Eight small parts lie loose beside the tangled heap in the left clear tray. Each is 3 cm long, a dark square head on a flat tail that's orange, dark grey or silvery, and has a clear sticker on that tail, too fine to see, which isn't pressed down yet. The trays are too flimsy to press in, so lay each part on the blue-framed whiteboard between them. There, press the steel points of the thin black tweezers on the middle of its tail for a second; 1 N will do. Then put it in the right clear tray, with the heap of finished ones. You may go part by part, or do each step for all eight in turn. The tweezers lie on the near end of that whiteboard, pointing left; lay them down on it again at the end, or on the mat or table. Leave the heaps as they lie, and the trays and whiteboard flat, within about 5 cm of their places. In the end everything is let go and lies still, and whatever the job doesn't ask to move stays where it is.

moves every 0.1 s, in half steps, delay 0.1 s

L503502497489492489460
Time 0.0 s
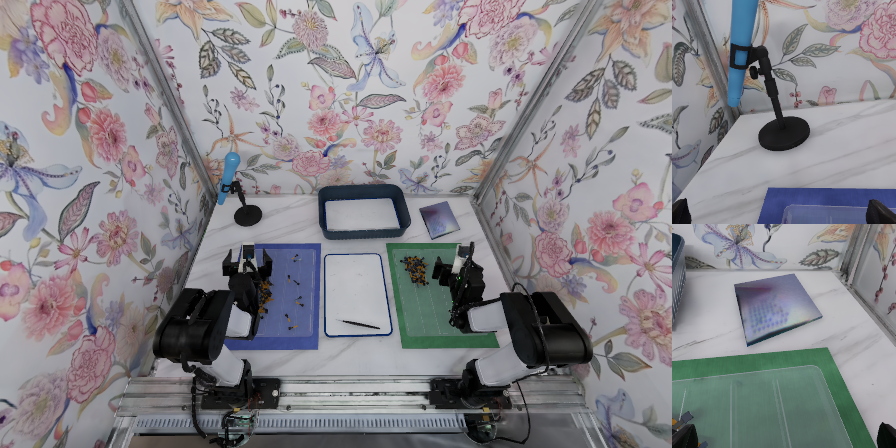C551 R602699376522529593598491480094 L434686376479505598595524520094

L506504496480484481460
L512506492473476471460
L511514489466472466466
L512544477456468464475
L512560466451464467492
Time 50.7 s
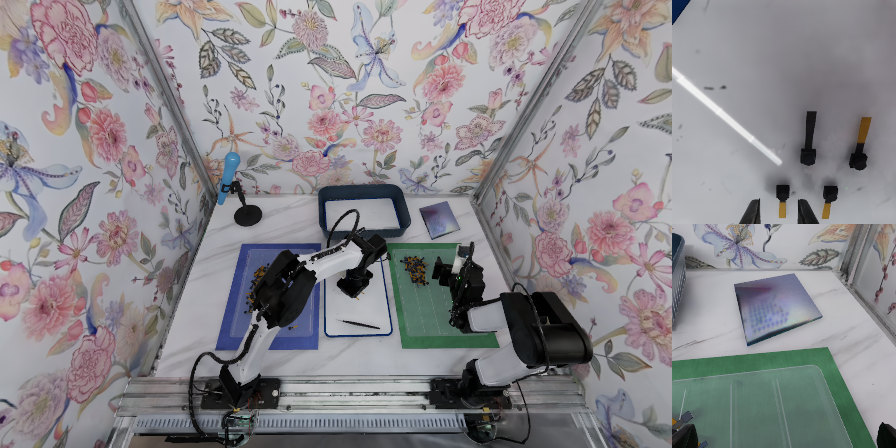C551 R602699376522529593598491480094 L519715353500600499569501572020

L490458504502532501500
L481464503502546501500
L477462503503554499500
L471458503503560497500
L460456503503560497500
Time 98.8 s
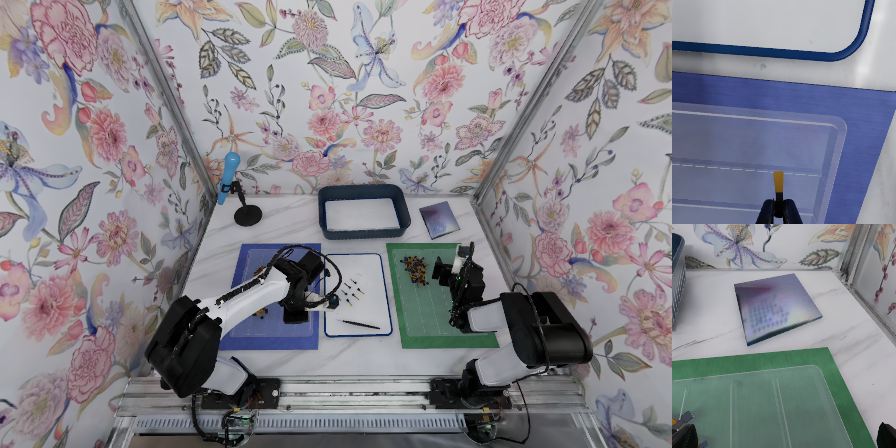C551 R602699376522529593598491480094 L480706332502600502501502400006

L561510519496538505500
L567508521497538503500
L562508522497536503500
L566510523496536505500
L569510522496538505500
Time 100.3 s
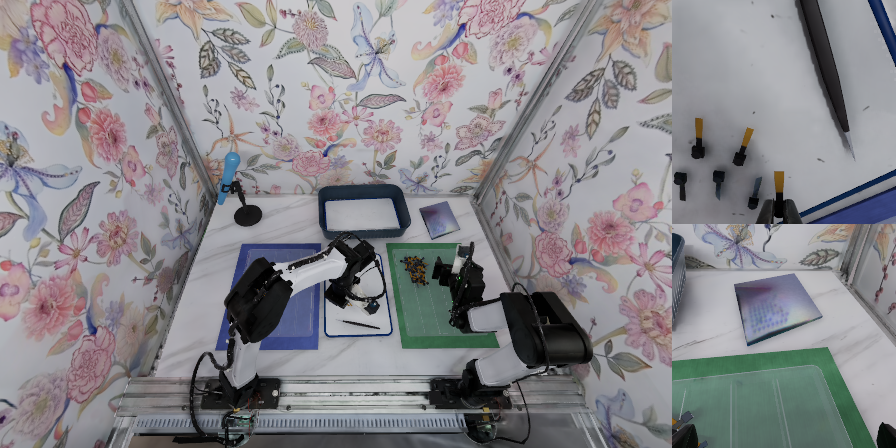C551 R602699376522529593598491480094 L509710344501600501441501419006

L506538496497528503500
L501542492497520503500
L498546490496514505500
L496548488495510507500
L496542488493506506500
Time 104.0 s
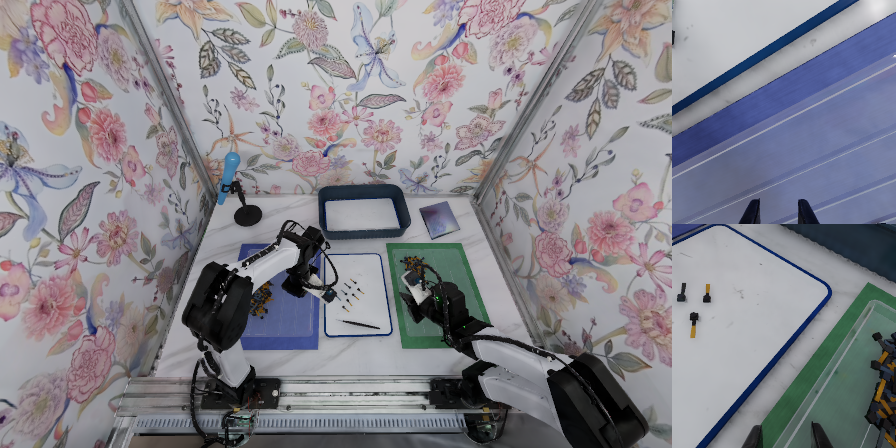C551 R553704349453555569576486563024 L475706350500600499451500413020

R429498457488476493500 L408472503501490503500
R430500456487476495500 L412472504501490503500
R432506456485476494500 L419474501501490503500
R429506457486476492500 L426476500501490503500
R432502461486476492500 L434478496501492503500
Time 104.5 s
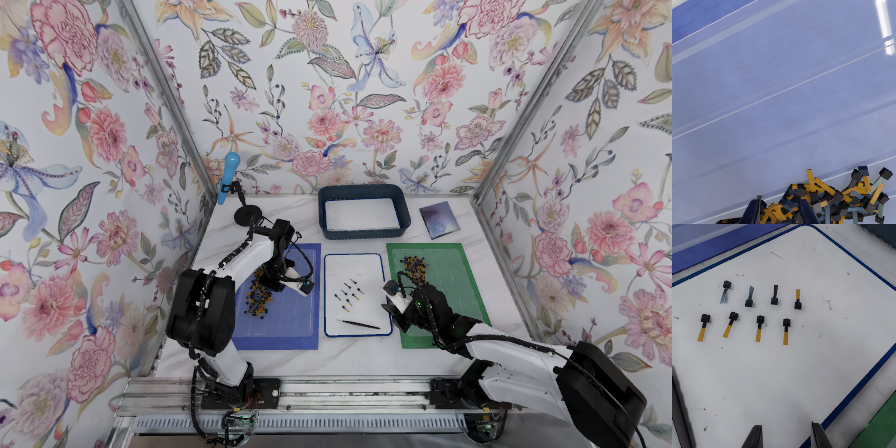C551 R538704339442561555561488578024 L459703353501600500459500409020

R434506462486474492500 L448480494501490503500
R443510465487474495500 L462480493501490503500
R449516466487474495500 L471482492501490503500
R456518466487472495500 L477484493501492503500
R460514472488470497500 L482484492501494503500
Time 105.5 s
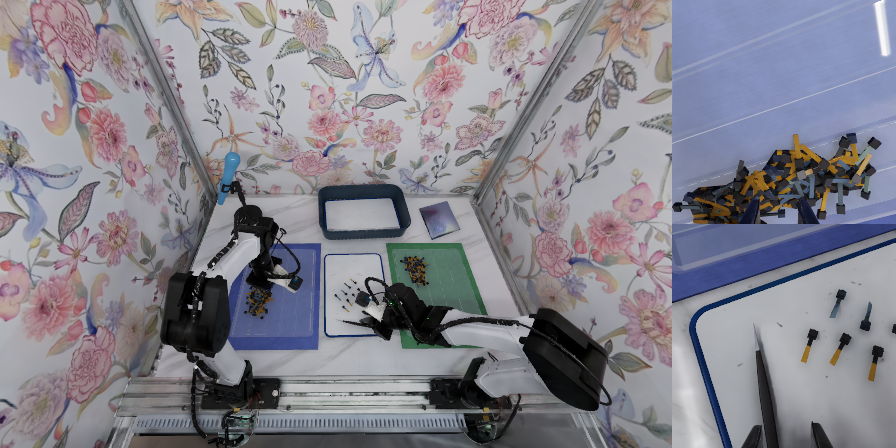C551 R523709331434569530537495593024 L452702353501600499465500406020

R486516488491472496500 L490490498
R489516489491470496500 L494494500
R491508490492478499500 L496498500
R494504489494482500500
R495500487494488500500
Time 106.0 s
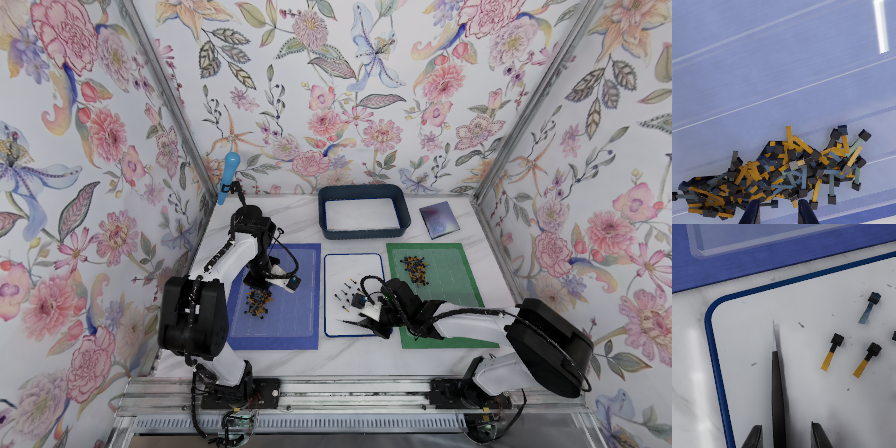C551 R521712330433572519525498597024 L451701352500600499466500406020

R495500491496492500500 L500500504
R496500494496494500500 L500500504
R498500495496496500500 L500498504
R498500495 L501500503
L500500504
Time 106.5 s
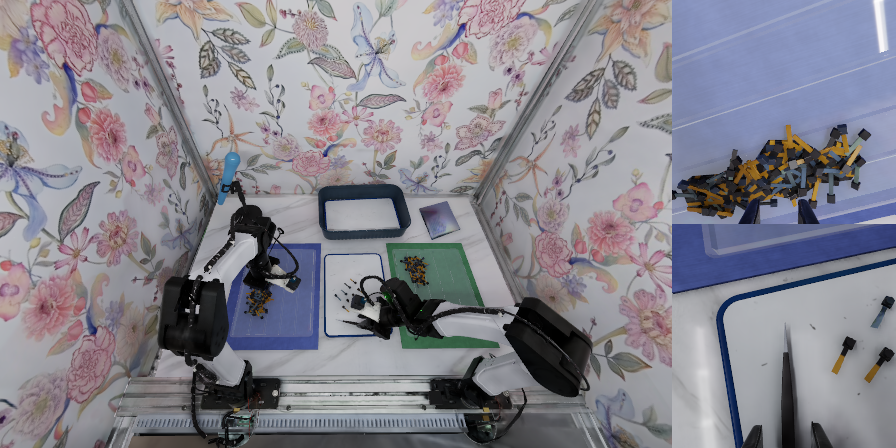C551 R521712329432572516523500597024 L451701352500600500466499406020

hold
L501498503
L501498503
L501500503
hold
R495504502
R490508502
R487510505
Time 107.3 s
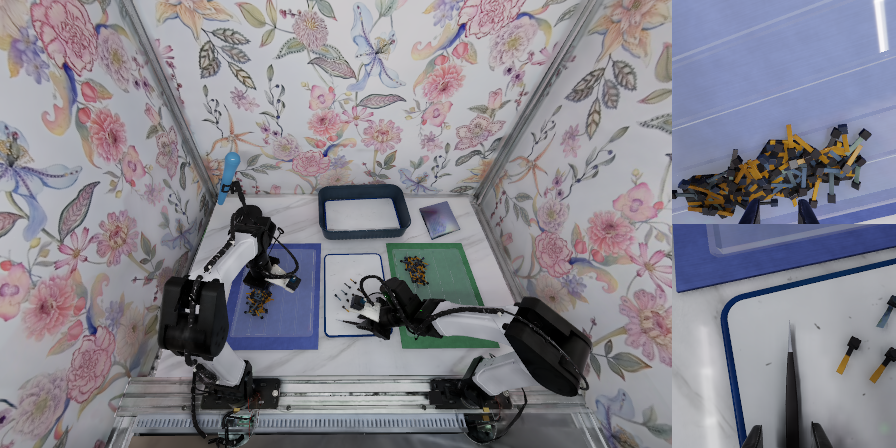C551 R521713329433573514522501598024 L451701352500600500466500406020

R484508508
R485506511
R488506508
R491508505
R492506503
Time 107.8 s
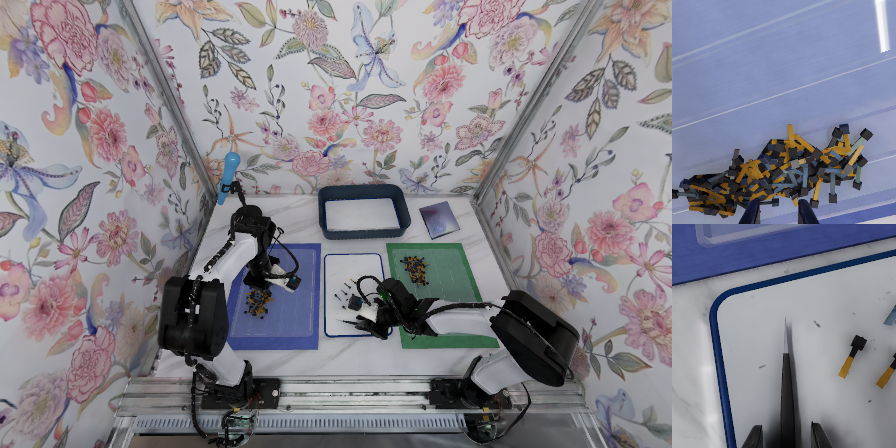C551 R519715330433573514522501598024 L451701352500600500466500406020

R496512500
R498516499
R500516496
R502514494
R503510493
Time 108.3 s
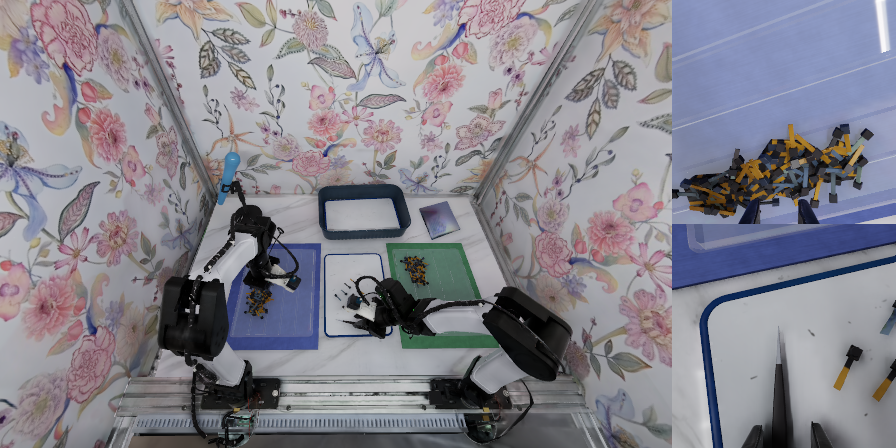C551 R518716331432572515522500598024 L451701352500600500466500406020

R505510493
R506512492
R506512492
R506510492
R502506494
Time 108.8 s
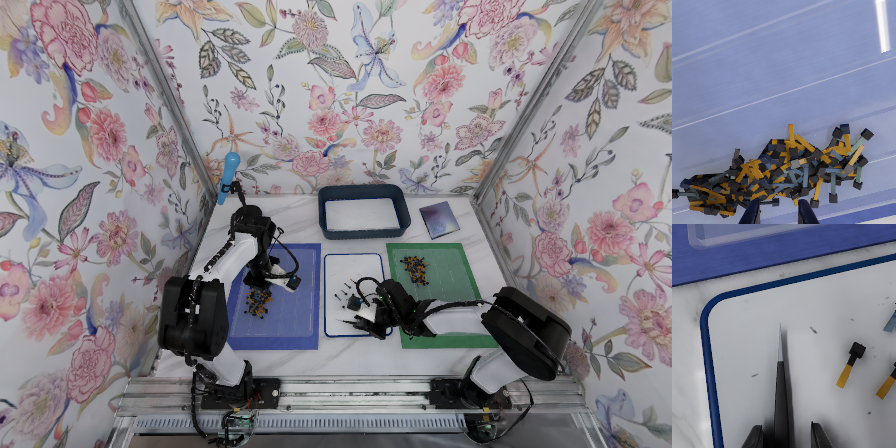C551 R519717330432572515522500598024 L451701352500600500466500406020

R501504498
R503504499
R504504500
R504504500
R504504500
R504504500
R504504500
R503504499
R503504499
R503502499
R503502499
R503502497
R503502499
R503502499
R503502497
R503502499
R503502499
R503502499
R503506499
R503508499
R503508499
R503508499
R503508499
R503508499
R503506499
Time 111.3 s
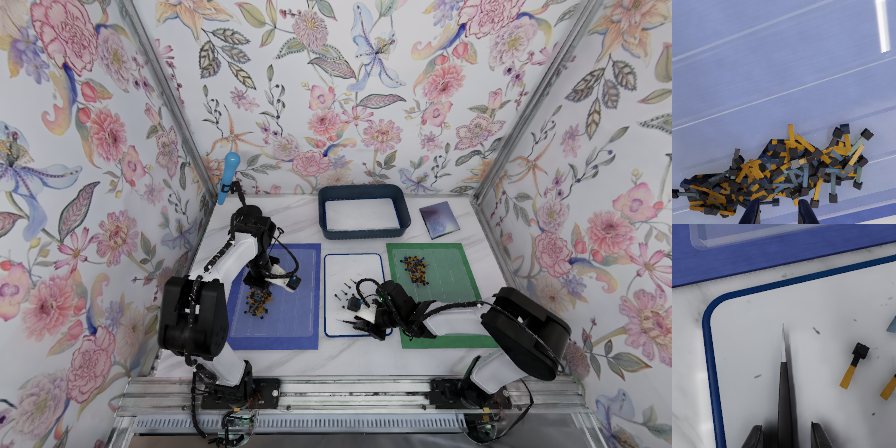C551 R518717330431571516522500597024 L451701352500600500466500406020

R503506499
R503508499
R503506499
R501506498
R501506498
R503508499
R501502498499500497476
R500498500499498497476
R502500501499500497491
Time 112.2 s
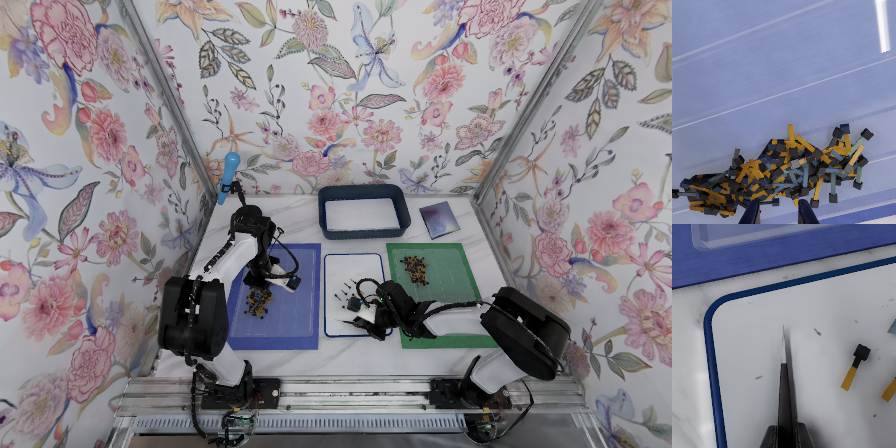C551 R518717330431571515522500598008 L451701352500600500466500406020

R502500501499500497492
R500500500499500497492
R500500500499500497492
R502484501
R502466501
R502448501
R497430501
R490434509499508493492
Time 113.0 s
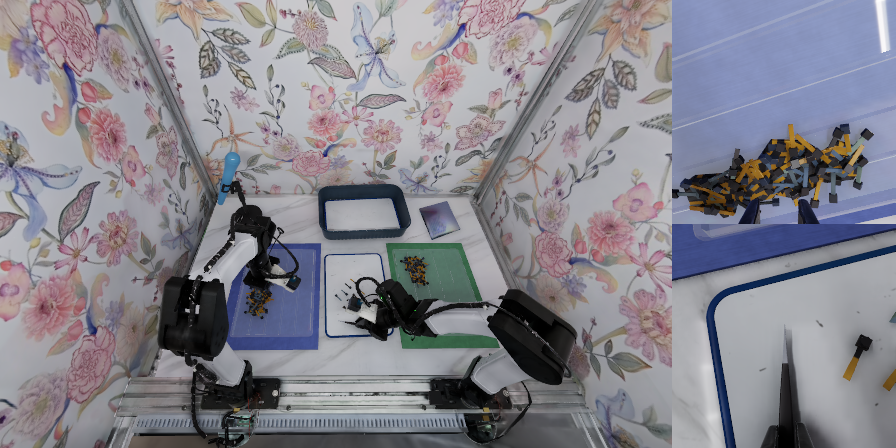C551 R521716328436576513523503597008 L451701352500600500466500406020

R482438518496514488492
R477444523493522480492
R482450523488526476492
R486458522486530470492
R491462522483532469492
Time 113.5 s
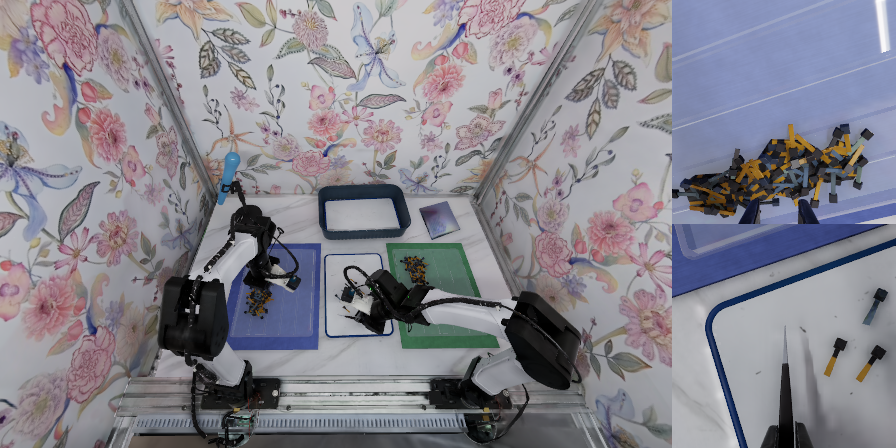C551 R519708331451586514534504594008 L451701352500600500466500406020

R493460521483532467492
R494458519483532467492
R495460517483532467492
R496462514483530467492
R501470509483530467492
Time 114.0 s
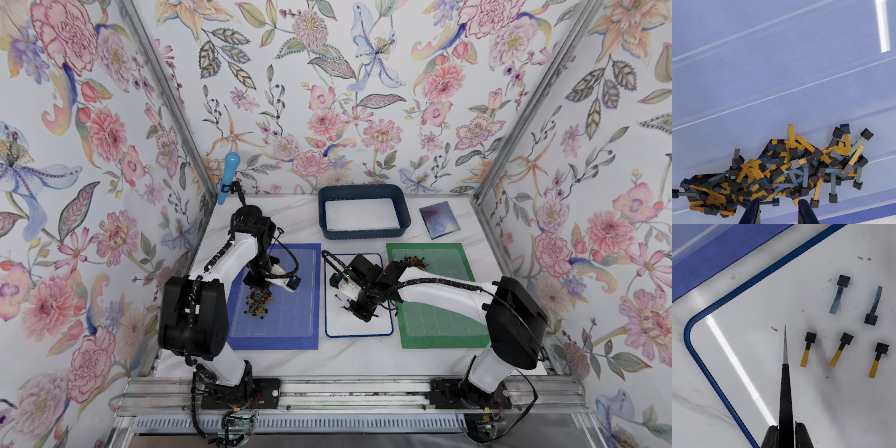C551 R517703335476597509552504585008 L451701352500600500466500406020

R503474503482532466492
R503484497482532466492
R503492497482532466492
R502496494490522478492
R502494494496514490492
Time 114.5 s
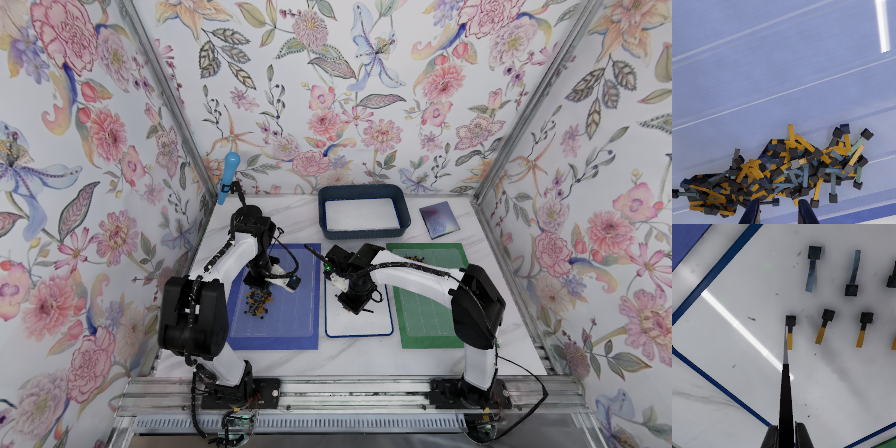C551 R518704336501600499567500575008 L451701352500600500466500406020

R497488497501508498492
R488484502505504504492
R482484506506502507492
R479484509505500509492
R479484509505500509492
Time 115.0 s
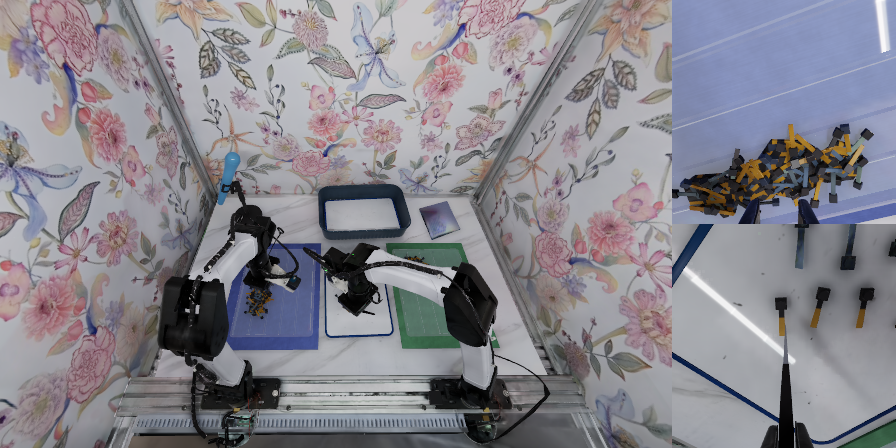C551 R520704335505600497569499572008 L451701352500600500466500406020

R481484509505500509492
R484488506504500506492
R490494502
R495496502
hold
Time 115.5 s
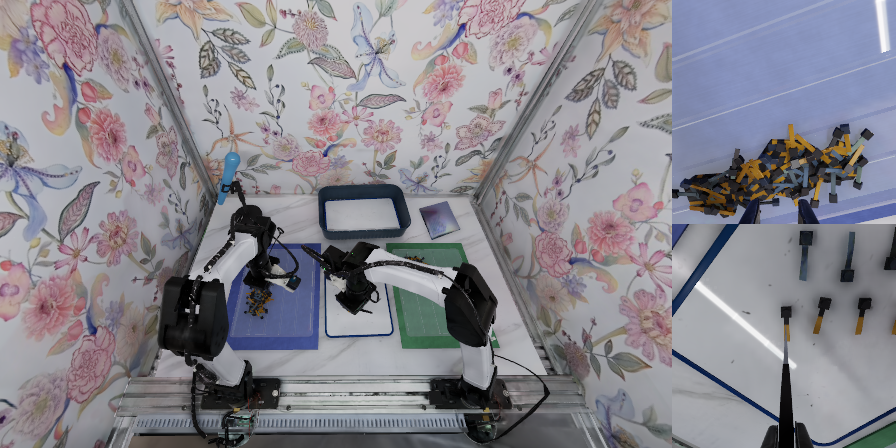C551 R518702336503600499569499572008 L451701352500600500466500406020

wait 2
R499490502
R499482502
R503480497
R513484490
R521492485
R525494482
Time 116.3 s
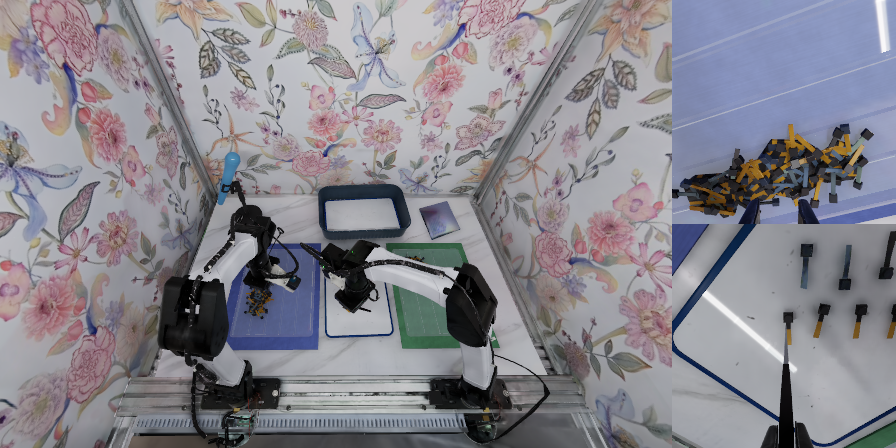C551 R517701336502600500569499572008 L451701352500600500466500406020

R525496482
R519502486
R512508492
R509506493
R507506494
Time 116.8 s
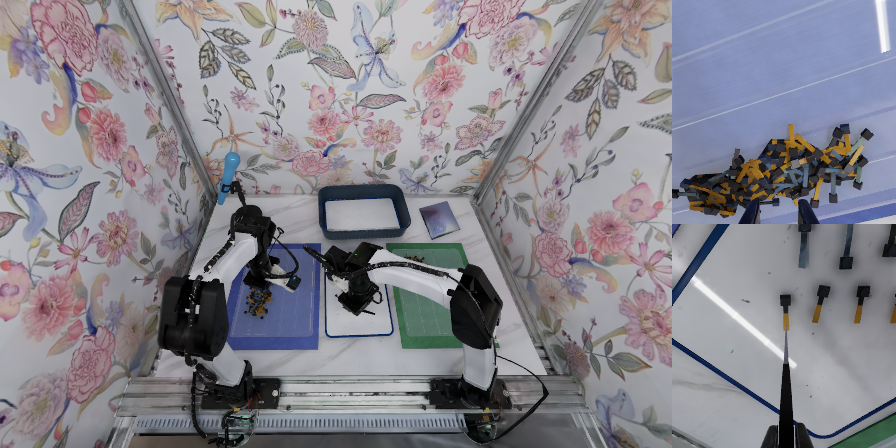C551 R520701335503600499569499572008 L451701352500600500466500406020

R507508494
R507506494
R507504494
R507502494
R507502494
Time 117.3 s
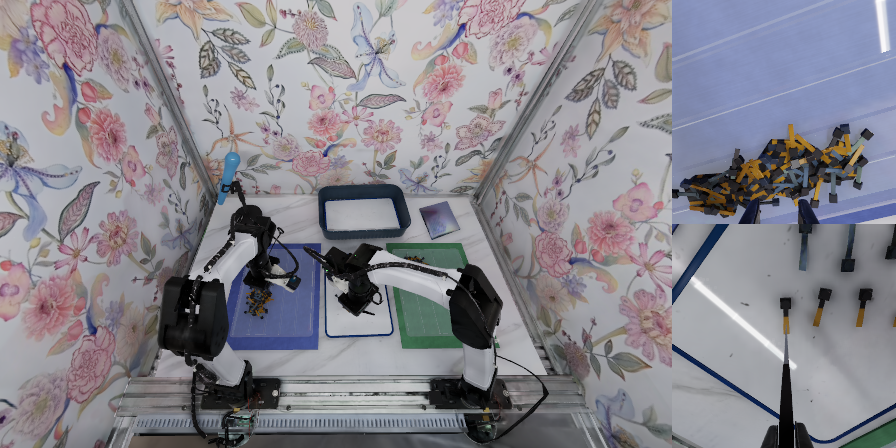C551 R519702335502600499569499572008 L451701352500600500466500406020

R509502493
R507498494
R503494497
R501494498
R501496498
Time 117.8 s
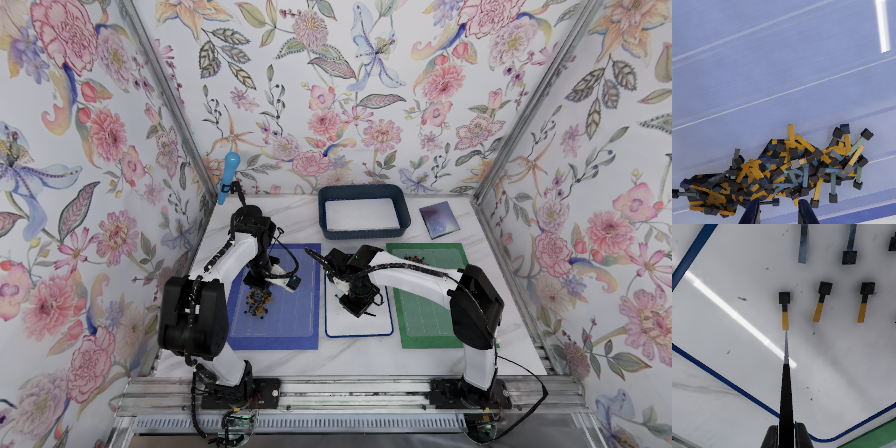C551 R520702334503600499569499572008 L451701352500600500466500406020

hold
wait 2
R500510500
R502516501
R500514500
R499516502
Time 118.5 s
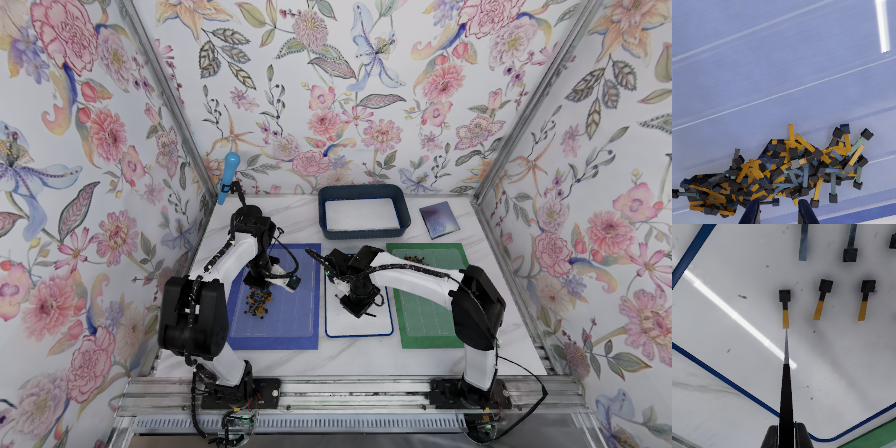C551 R521704334503600499569499572008 L451701352500600500466500406020

R497516503
R497518501
R497516501
R497514503
R497514503
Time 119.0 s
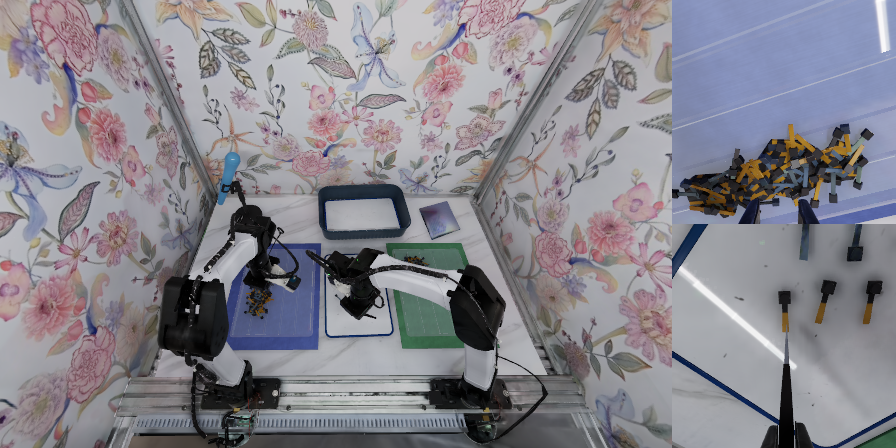C551 R521705334502600499569499572008 L451701352500600500466500406020

R499514502
R499514502
R499514502
R499512502
R499512502
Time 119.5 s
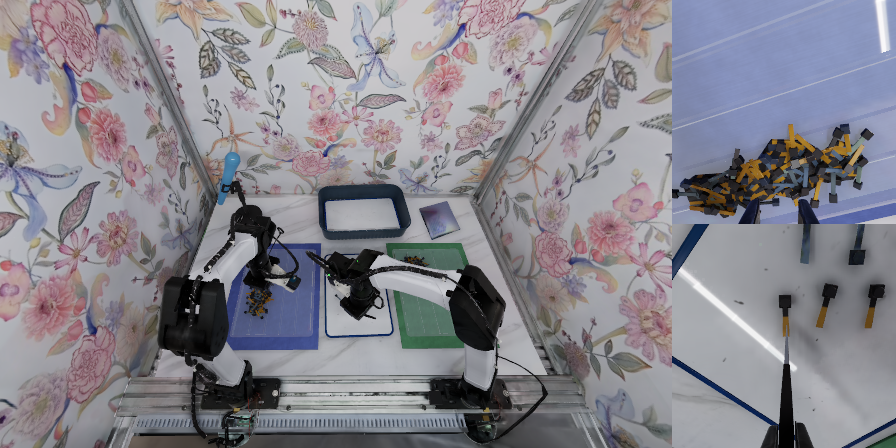C551 R520706334502600500569499572008 L451701352500600500466500406020

R500512500
R500510500
R500510500
R500510500
R500510500
R502510501
R502510501
R502508501
R503508499
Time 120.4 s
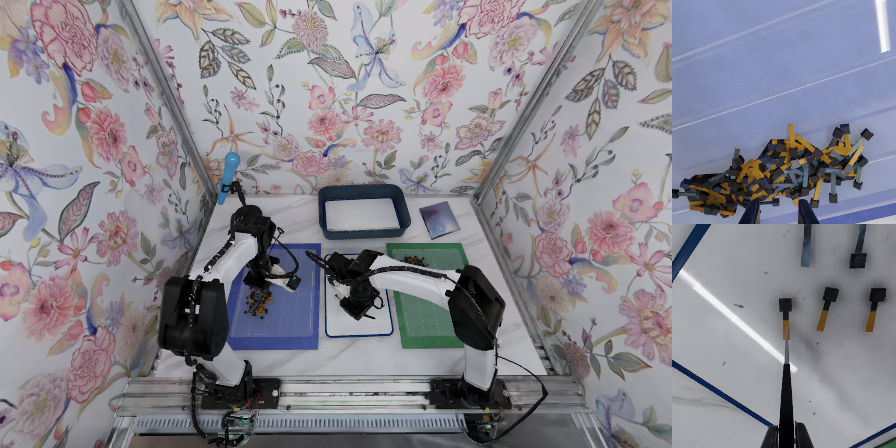C551 R520707334502600500569499572008 L451701352500600500466500406020

R501506498
R502506501
R500506500
R503506499
R500506500
R500506500
R500506500
R503506499
R500504500
R500504500
R502494501
R502480501
R500470500
R500458500
R499452502
R499450502
R505456513
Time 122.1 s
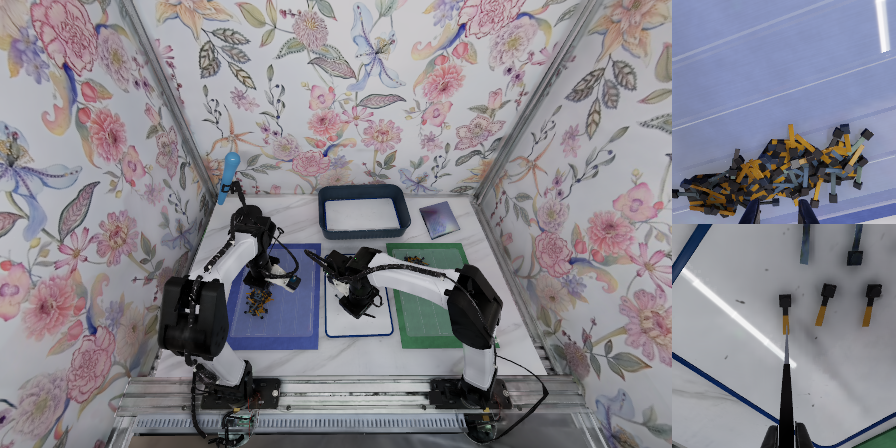C551 R520704334504600498569499572008 L451701352500600500466500406020

R510462522
R510464524504500506492
R511474526504500506492
R509478525504498506492
R508482523504498506492
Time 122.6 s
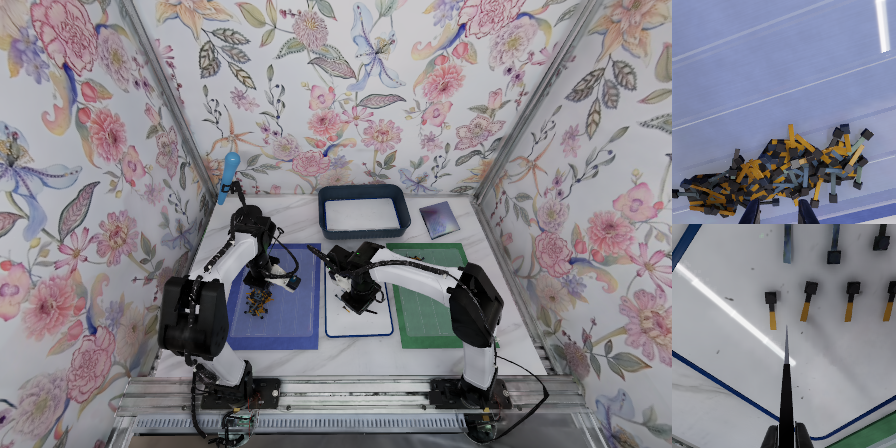C551 R522703336504600498569499572008 L451701352500600500466500406020

R506484522504498506492
R506484518504498506492
R503488514
R501492509
R501494507
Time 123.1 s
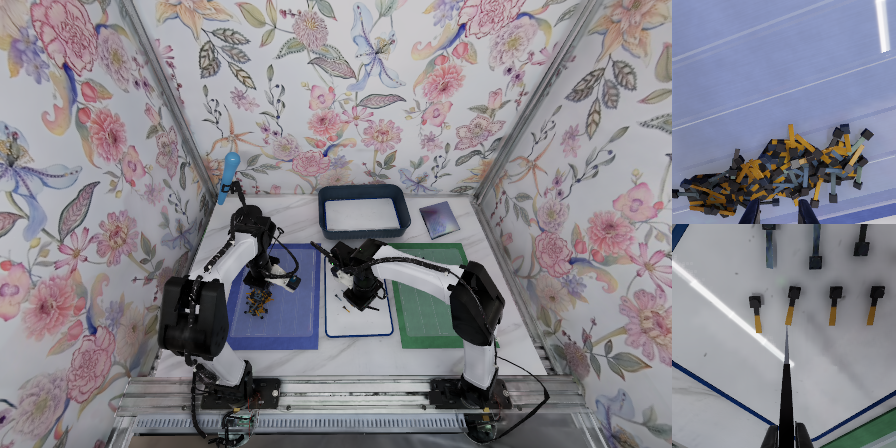C551 R523703338503600498569499572008 L451701352500600500466500406020

R502496505
R501492507
R501488507
R501486507
R501486507
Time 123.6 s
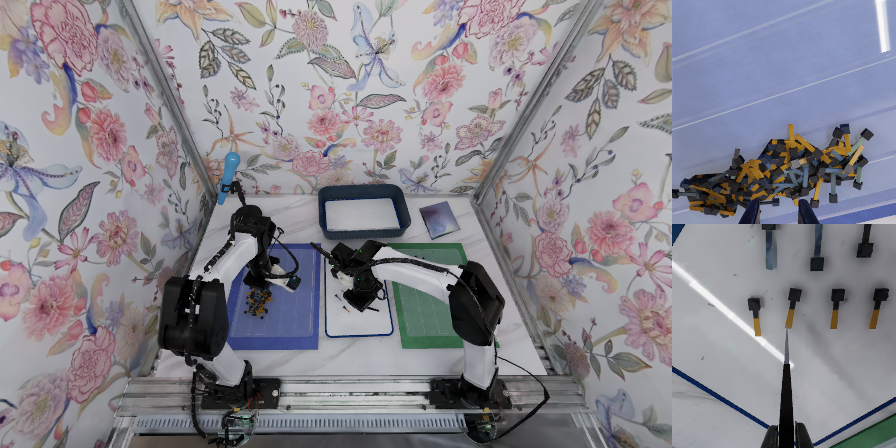C551 R523704338503600498569499572008 L451701352500600500466500406020

R501486507
R502486505
R500488504
R497488501
R497488501
R497488501
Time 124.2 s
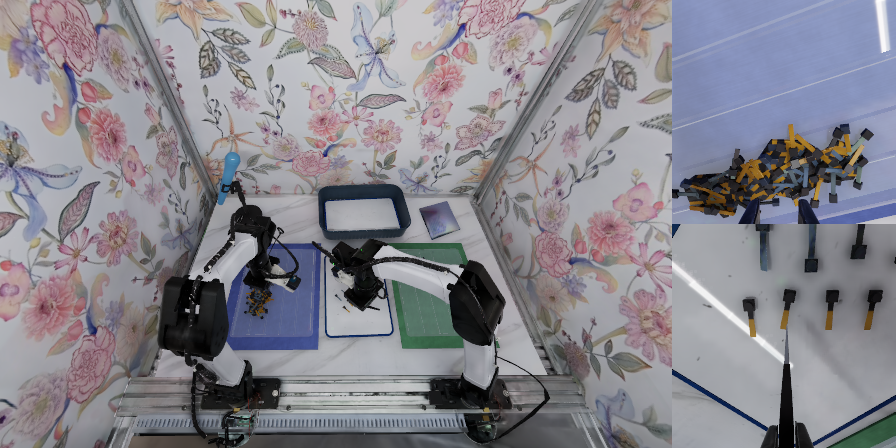C551 R524704339503600498569499573008 L451701352500600500466500406020

R497488501
R497490501
R498494499
hold
hold
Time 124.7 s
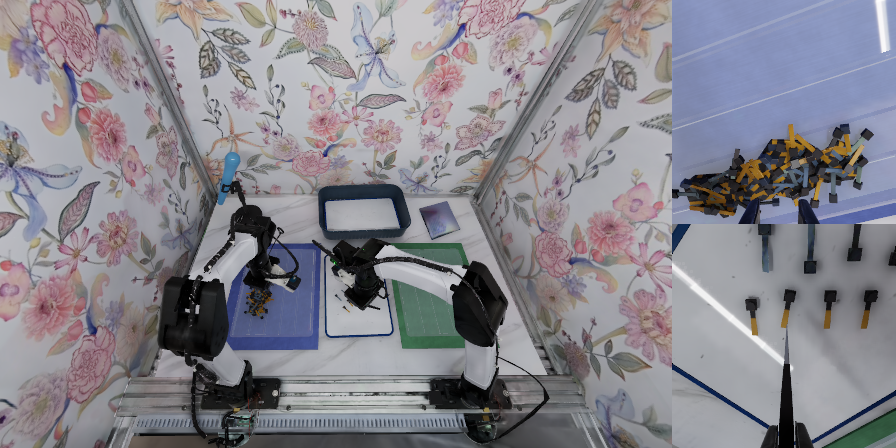C551 R523703339502600499569499573008 L451701352500600500466500406020

hold
R498506499
R500514500
R500514500
R501518498
R501520498
R501522498
R503522499
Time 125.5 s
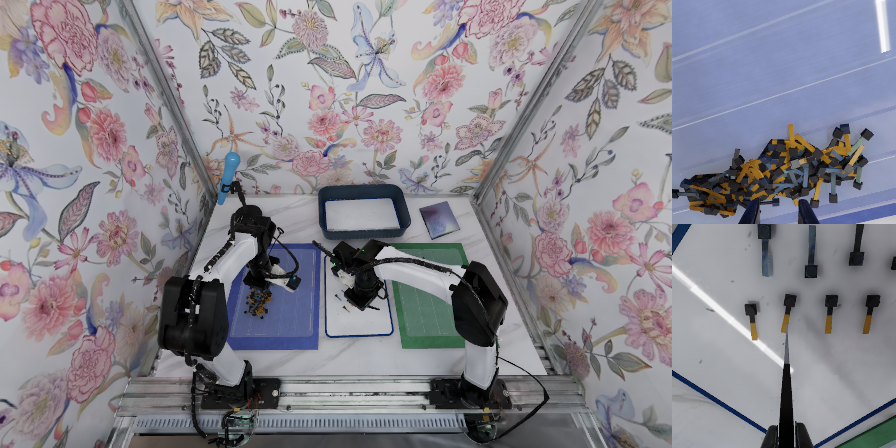C551 R523704339501600500569499573008 L451701352500600500466500406020

R501520498
R501520498
R503518499
R503518497
R503520497
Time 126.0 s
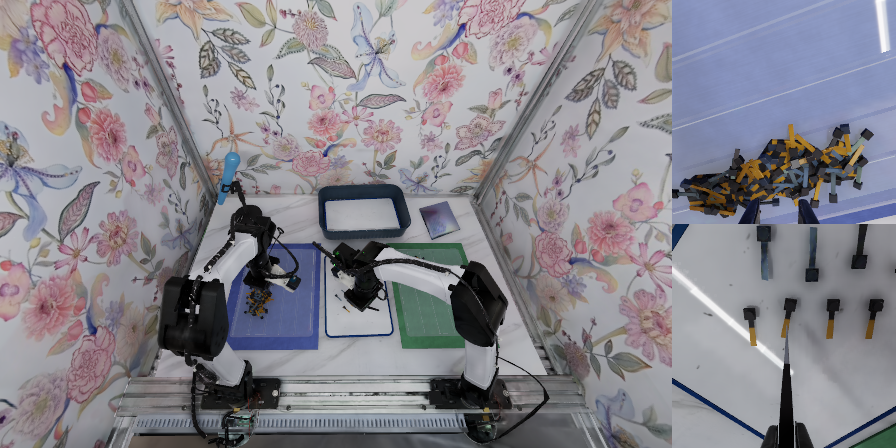C551 R523705339500600501569499573008 L451701352500600500466500406020

R503520497
R503518497
R503516497
R503516497
R504516495
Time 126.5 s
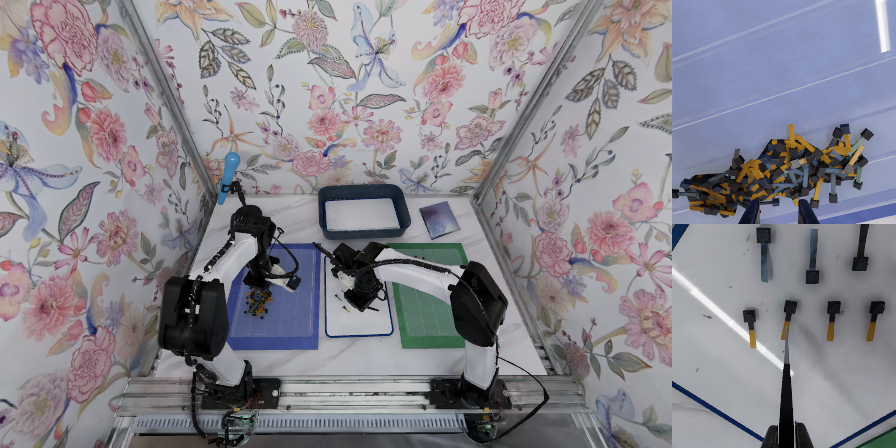C551 R523706340500600501569499573008 L451701352500600500466500406020

R504516495
R504516495
R503512499
R501510498
R501508498
R501508498
R501508498
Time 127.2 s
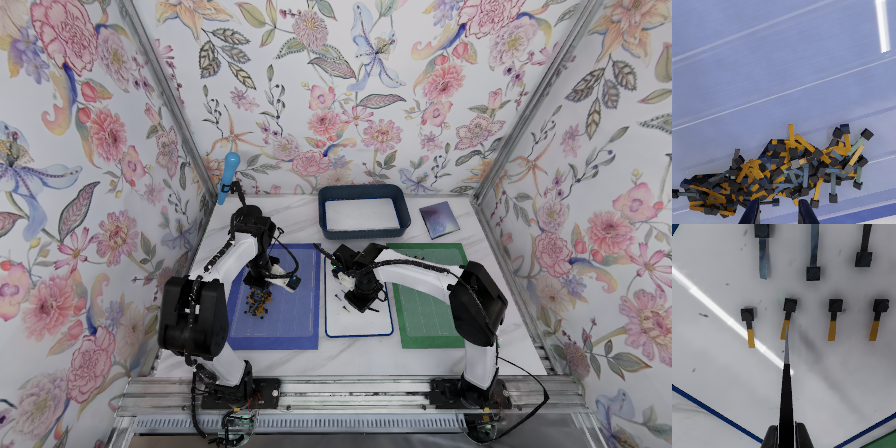C551 R523707339501600500569499573008 L451701352500600500466500406020

R501506498
R501506498
R501506498
R501506498
R500504500
R502504501
R502504501
R500504500
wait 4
R501492498
R500480500
R500468500
R500456500
R499452502
R497448501
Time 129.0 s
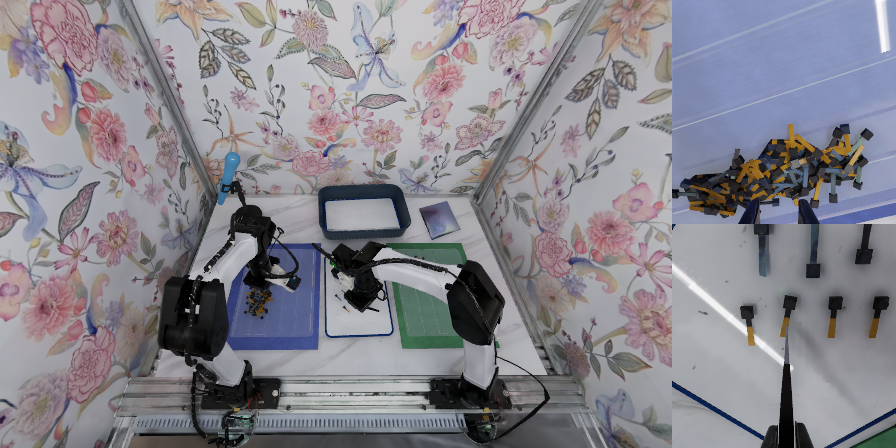C551 R523705339503600499569499573008 L451701352500600500466500406020

R508454512
R516460520
R517464522
R516468524
R510472522504498506492
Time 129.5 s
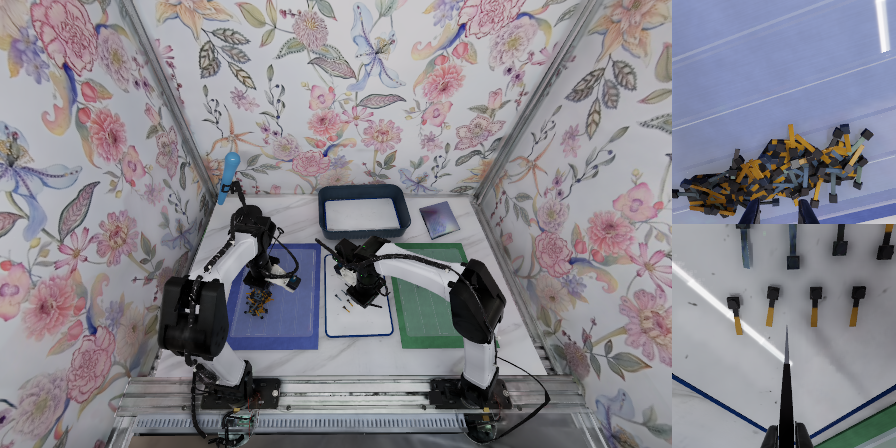C551 R526704341504600497570499572008 L451701352500600500466500406020

R509474521504496506492
R509478519504498506492
R508480518507498505492
R504482512507498505492
R501486507505498504492
